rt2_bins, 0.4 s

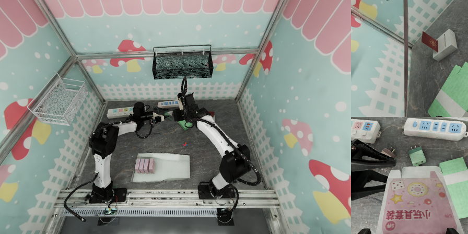R 387 -110 238, 61 37 -70, 34 -92 -19, 62. L 451 -35 167, 23 -97 -11, -56 -4 -83, 35. Camera -152 -93 922, 60 0 -80, -3 -100 -2

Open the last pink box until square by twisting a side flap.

0 128 128 128 128 128 128 96 128 128 128 128 128 128 156
